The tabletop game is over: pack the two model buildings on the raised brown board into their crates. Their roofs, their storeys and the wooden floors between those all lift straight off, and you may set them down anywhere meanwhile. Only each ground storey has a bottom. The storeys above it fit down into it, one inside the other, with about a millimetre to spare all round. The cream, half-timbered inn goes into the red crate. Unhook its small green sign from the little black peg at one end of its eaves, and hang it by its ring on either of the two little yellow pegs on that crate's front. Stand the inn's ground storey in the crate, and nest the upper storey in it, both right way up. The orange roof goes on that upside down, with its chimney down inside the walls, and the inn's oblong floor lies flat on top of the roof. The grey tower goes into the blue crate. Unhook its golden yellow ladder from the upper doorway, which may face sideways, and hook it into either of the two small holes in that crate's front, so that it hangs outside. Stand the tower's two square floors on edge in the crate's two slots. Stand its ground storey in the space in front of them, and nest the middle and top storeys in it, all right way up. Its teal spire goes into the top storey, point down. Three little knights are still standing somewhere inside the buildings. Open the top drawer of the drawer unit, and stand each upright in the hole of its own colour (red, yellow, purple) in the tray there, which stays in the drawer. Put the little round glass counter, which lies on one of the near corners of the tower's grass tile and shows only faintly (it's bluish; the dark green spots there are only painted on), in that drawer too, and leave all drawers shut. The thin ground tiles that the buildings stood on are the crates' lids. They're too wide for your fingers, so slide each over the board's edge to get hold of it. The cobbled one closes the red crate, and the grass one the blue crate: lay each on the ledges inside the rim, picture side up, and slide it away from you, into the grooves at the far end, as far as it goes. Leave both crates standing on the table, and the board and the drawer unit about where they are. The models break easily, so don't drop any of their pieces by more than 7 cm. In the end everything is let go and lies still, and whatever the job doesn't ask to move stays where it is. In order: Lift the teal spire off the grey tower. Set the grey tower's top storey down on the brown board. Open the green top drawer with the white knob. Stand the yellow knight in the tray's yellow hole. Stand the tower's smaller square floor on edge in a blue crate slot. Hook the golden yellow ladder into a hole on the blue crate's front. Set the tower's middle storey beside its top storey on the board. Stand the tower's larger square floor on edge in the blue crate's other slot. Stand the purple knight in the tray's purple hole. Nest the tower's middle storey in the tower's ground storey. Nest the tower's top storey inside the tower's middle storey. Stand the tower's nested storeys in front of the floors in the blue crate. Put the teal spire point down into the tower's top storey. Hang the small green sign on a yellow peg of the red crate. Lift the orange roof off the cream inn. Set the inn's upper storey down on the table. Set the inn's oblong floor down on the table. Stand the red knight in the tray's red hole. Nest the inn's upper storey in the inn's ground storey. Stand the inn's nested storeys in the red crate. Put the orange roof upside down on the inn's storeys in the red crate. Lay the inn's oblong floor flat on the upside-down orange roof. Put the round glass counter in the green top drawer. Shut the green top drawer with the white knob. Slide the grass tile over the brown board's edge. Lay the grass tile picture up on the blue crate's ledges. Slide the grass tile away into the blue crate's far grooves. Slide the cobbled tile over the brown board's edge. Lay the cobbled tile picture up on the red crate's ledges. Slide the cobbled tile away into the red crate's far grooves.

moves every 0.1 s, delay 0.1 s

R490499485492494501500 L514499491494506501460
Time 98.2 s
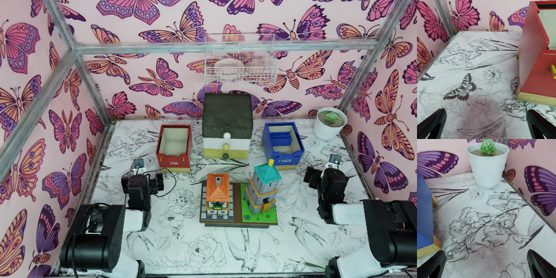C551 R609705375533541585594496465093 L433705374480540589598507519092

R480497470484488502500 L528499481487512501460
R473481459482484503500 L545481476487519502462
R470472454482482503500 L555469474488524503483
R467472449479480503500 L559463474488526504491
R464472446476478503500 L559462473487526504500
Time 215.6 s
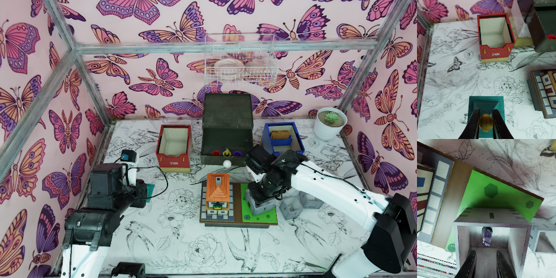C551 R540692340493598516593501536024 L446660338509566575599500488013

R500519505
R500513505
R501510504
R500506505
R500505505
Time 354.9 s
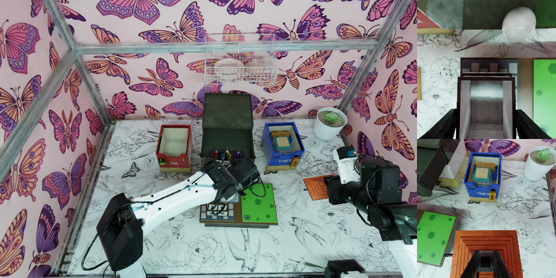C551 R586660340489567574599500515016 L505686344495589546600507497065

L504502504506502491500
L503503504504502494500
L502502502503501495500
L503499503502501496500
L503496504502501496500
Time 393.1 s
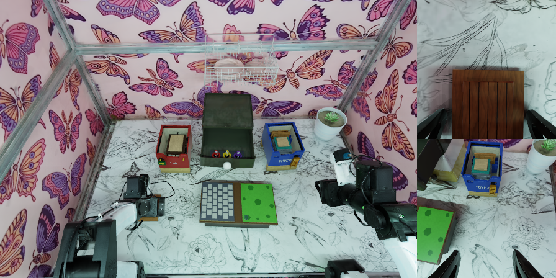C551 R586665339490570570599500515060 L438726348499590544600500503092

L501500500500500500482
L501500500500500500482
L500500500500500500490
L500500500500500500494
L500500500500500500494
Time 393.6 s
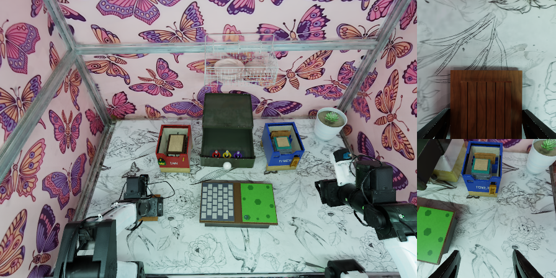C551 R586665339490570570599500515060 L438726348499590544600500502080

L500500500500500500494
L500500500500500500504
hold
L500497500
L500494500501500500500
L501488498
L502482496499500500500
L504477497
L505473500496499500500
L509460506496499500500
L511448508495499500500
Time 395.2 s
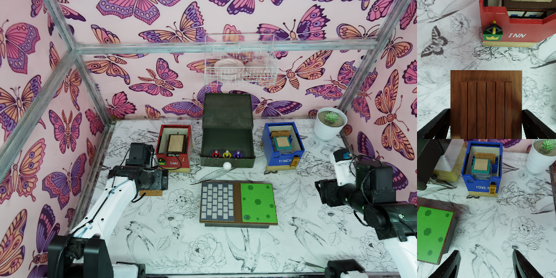C551 R586665339490570570599500515060 L447692361502589546600498499080

L521473556496498502500
L519487559496498502500
L517493559497499501500
L515495554497499501500
L514494550
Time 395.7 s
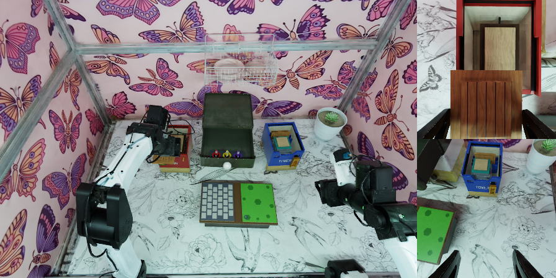C551 R586665339490570570599500515060 L457684387502590544600499497080

L513495542499499501500
L511497534500499501500
L506504523500499501500
L503510519501498501500
L500514511
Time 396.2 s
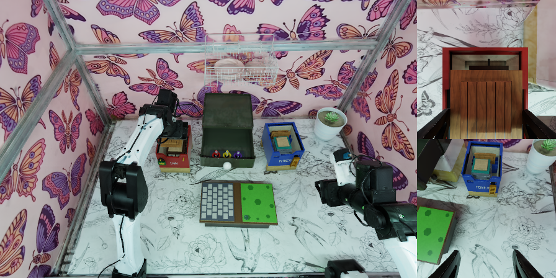C551 R586665339490570570599500515060 L462685404503590544600499496080

L498512509500498501500
L497507507
L497504505
L498502504
L498501504
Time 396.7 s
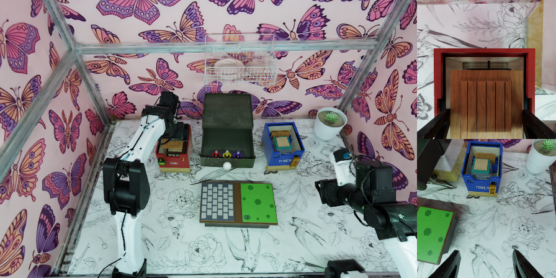C551 R586665339490570570599500515060 L462688406503590543600499497080

L498500504
L498500504
L498500503
L498498503
L499496503
L500496502
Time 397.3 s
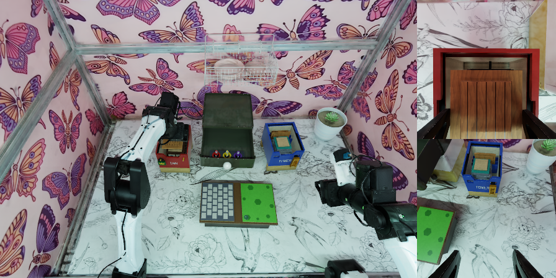C551 R586665339490570570599500515060 L461690406501590543600500497080

L500497502
hold
hold
hold
hold
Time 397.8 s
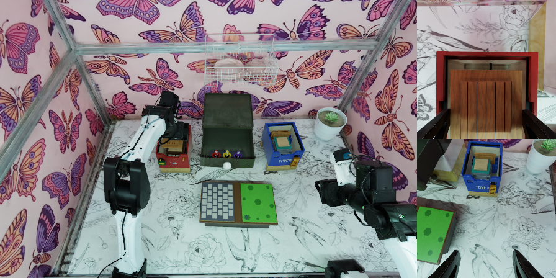C551 R586665339490570570599500515060 L461689407501590544600500498080

hold
L502506502501500500500
L503512504502501499500
L502518503
L500523498
L501520496498501500500
L501515495
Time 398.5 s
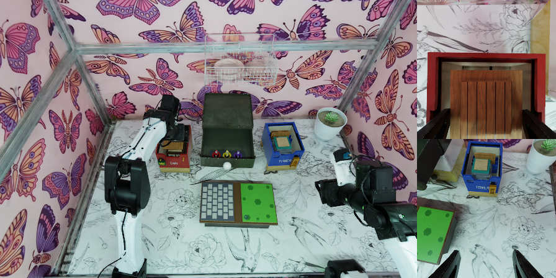C551 R586665339490570570599500515060 L462693408501589545600500498080

L501509497
L500508496
L500505496
L501504496
L501504495
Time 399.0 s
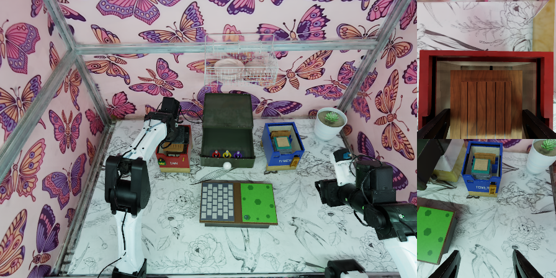C551 R586665339490570570599500515060 L462695408501589545600499498080

L500505495
L500503495
L501500497
L501499497
L500499497
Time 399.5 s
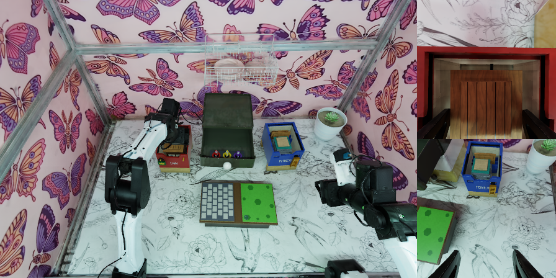C551 R586665339490570570599500515060 L461696407501590544600500498080

L500500497
L501500497
L501500497
L500500498
L499500498
L499500498
L500500497
L500500498
L500499498
L500500498
L500500498
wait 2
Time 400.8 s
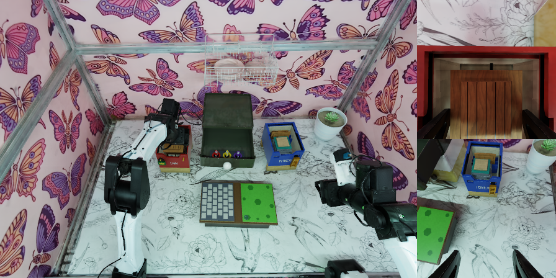C551 R586665339490570570599500515060 L462696407501589545600500498080

hold
hold
hold
R485506496497495498472 L500499500499500500514
R471512492495490497472 L500499500499500500506
R447519487491481495485
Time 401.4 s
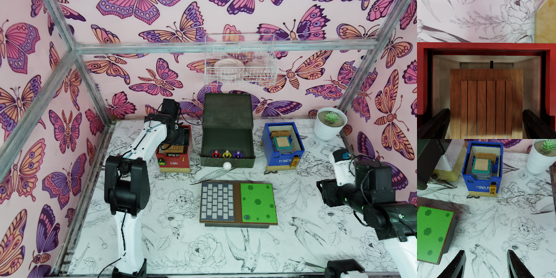C551 R584665339488570570598499518040 L461697406501590543600500498086

R435527484487477494500 L501497505
R428533481484474492500 L500486503502500500500
R428532481484473491500 L500476500500500500500
R431527481487473492500 L500469500501500500500
R432522481488473493500 L500467502
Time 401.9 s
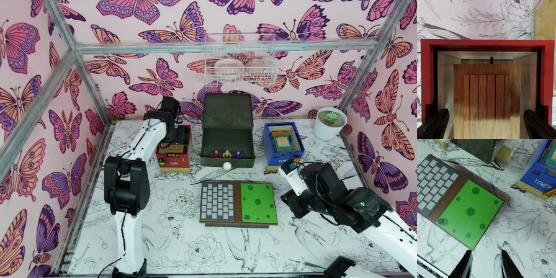C551 R555676333471583548583497556033 L461693405501591542600500498086

R435521484491476496500 L499475497502500500500
R436521487492477497500 L498480494504501500500
R452528492495483498500 L496488483504501500500
R466532496497489499500 L494486477507502500500
R484530496497494499500 L491480465511502499500
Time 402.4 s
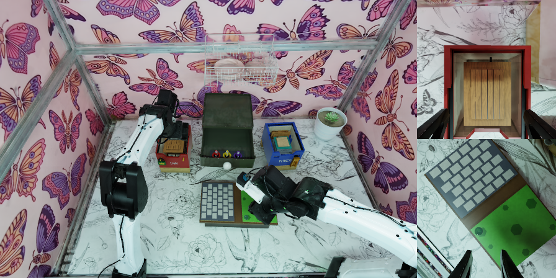C551 R532686329467590529564499577033 L461684402502590544600500497086

R495531493496496498500 L489476457514503499500
R499524492496497497500 L487475444514503499500
R500516492497497498500 L485473440515503499500
R499510493498497498500 L483476436514503499500
R501510492497497498500 L481480434513504499500
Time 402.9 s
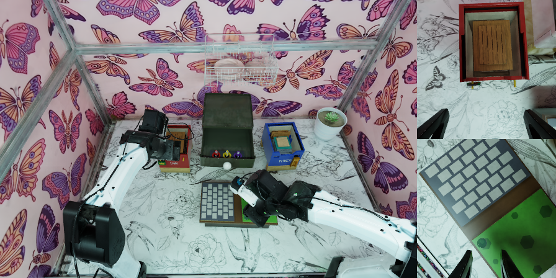C551 R529692330466590528562499578033 L456677376504585553600500493086

R502511492497498497500 L482482433512504499500
R502511491497498497500 L483485432511504499500
R502509492497498497500 L486487438509504499500
R501506494498498498500 L487492444507503500500
R501504497 L490496461505502500500
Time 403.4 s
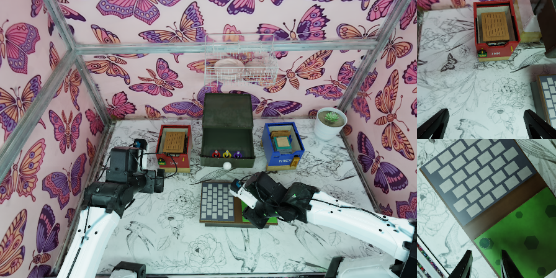C551 R529694328467591526561499579033 L448666347507573568599500489086

R502503498 L492500474503501500500
R502502498 L496503488
R502501499 L499507497
L501508502
L500507503
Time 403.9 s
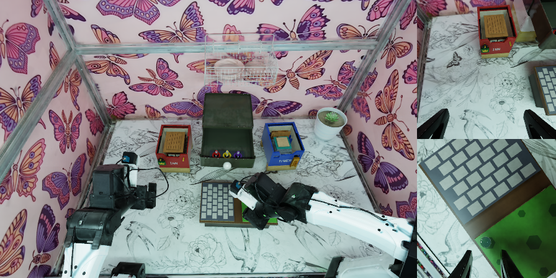C551 R529695328467591525560500580033 L445663337508569572599501488086

L500507504
L500505504
L500501504
L500498504
L500497504
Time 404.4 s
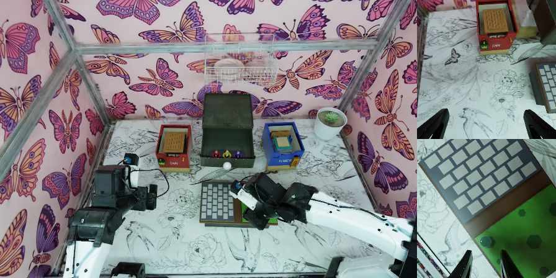C551 R529695328468591525560500580033 L445665337508571570599500488086

L500498503
L500499502
hold
hold
hold
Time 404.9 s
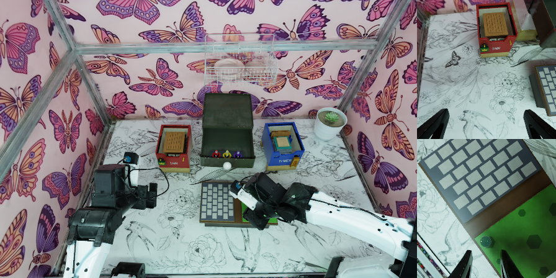C551 R529695328468591525560500580033 L446665338509570571599500488086

hold
R496506502500500501500
R493513504501500502500
R493518504
R494519504
R494514504501500502500
R495510503500500502500
R495505503
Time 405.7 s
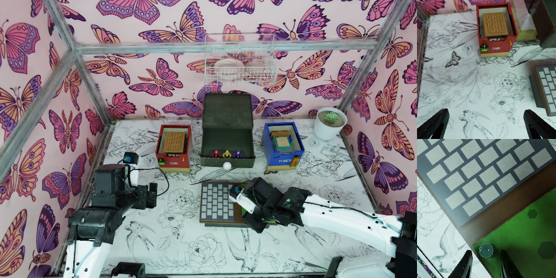C551 R529702327468592524560500580033 L446665338509570571599500488086

R496502503
R496500502
R497500502
R497500502
R498500502
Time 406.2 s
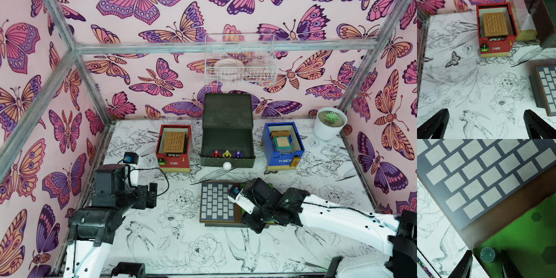C551 R529703328468592523559501580033 L446665338509570571599500488086

R498501502
hold
hold
hold
hold
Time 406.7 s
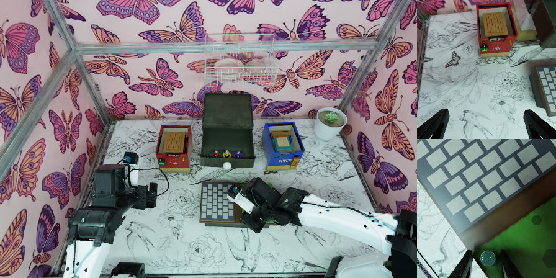C551 R528703328467591523559501581033 L446665338509570571599500488086

hold
R501500499500500499479
R500500499500500499479
R501500500500501499489
hold
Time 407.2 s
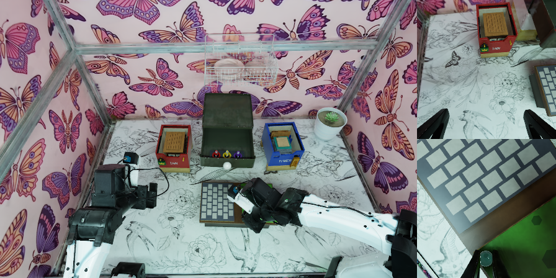C551 R528703328467591524559501581015 L446665338509570571599500488086

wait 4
R502496499501500500500
R503493499
R503484500
R504476502501501501500
R499470510502501502500
R493467518503501504500
R488464530504503504500
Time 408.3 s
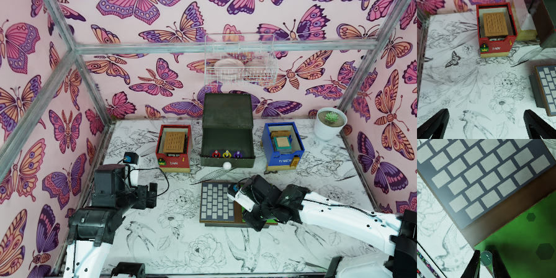C551 R528699329468592523560501580015 L446665338509570571599500488086

R485464538503503503500
R482464544503503502500
R482462547503503502500
R482461545503503502500
R482461544502503502500
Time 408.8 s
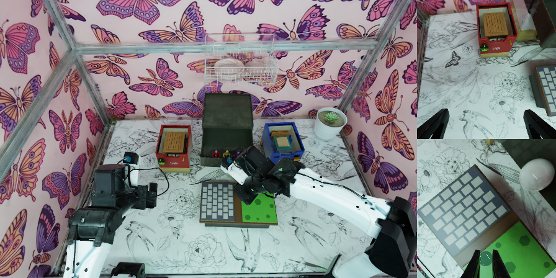C551 R521684346466589530565500576015 L446665338509570571599500488086

R483464541502503502500
R485466540501503502500
R486469539502503502500
R486470540502503502500
R487476542503504503500
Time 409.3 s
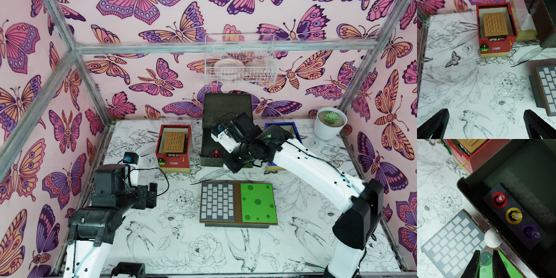C551 R512670365465586536570499571015 L446665338509570571599500488086

R489481545504505504500
R493490545505506505500
R495495546506507506500
R497500544506507506500
R496500545507507507500
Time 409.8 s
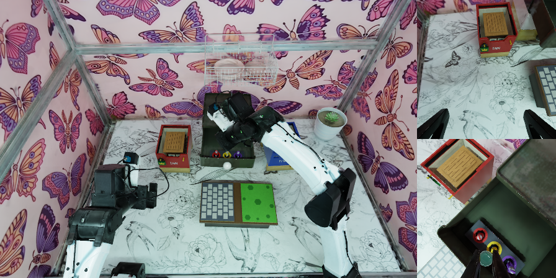C551 R508666383464583543575499566015 L446665338509570571599500488086

R497502542506507506500
R498504539505507505500
R499511529501505502500
R500517521498504499500
R499520513496502498500
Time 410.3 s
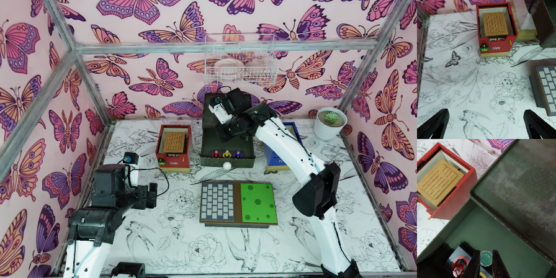C551 R508672396465581547580500560015 L446665338509570571599500488086

R500521508495502497500
R499518506497501498500
R498514508
R499511507
R499512507
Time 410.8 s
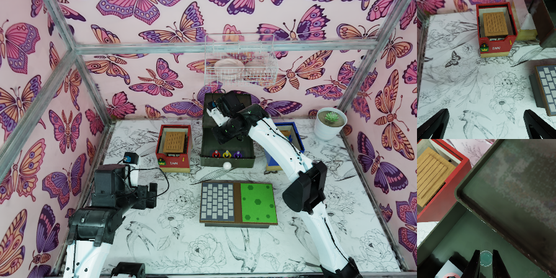C551 R507679398468585543580500560015 L446665338509570571599500488086

R499514506
R500506506503501502500
R500495506505501503500
R501494503503501503500
R501494503502501502500
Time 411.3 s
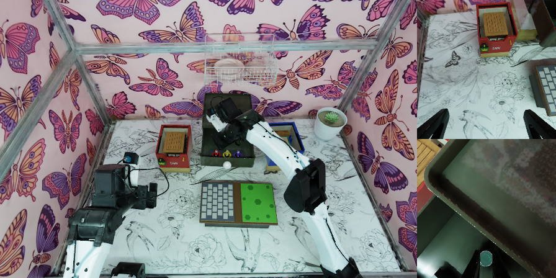C551 R507688398470586541580500559015 L446665338509570571599500488086

R501494502
R502494502
R502494502
R502494502
R502494502
R502494502
R502495501
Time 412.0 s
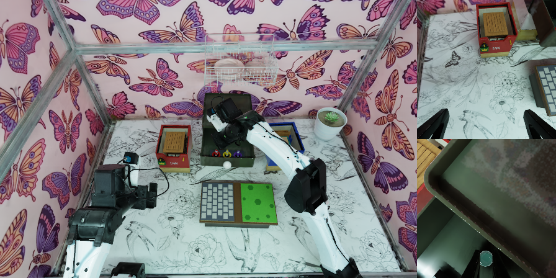C551 R507688399470586542581500559015 L446665338509570571599500488086

R502495500
R501495500
R501495500
R500495500
R499495499
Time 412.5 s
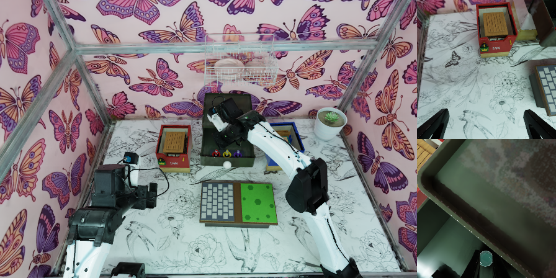C551 R507688399470586542581500558015 L446665338509570571599500488086

R499495499
R499495499
R499495499
R499495500
R499495500
R498496501
R498497501
R498497501
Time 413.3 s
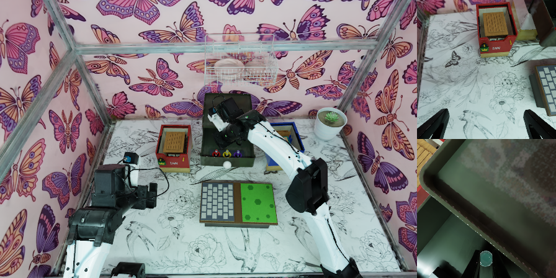C551 R508687399470586542581500558015 L446665338509570571599500488086

R498498501
R499498501
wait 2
R499499501501500501511
R499499501501500501511
R499499501501500501507
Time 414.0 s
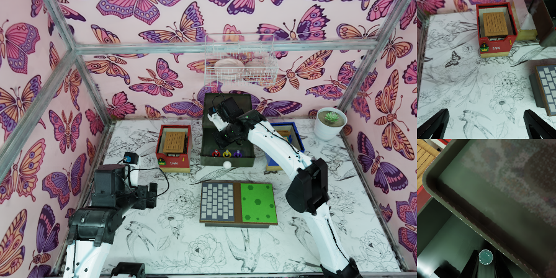C551 R508686399469585543581500558022 L446665338509570571599500488086

R500503500
R501507499
R501508499
R499492502505500503500
R496475505511500508500
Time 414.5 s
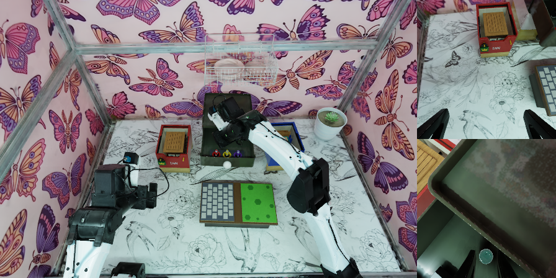C551 R507686399469584543581500558025 L446665338509570571599500488086

R499467501511500507500
R500458500510500507500
R499458500507500505500
R499466498504500503500
R501475494504502502500
